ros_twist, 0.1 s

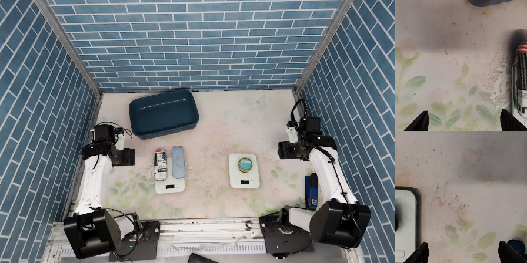R 269 -346 143, 34 0 -94, 0 -100 0, 68. L 270 348 143, 33 0 -94, 0 -100 0, 69. Camera -112 43 980, 51 -1 -86, -4 -100 -1

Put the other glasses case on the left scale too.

finished: true
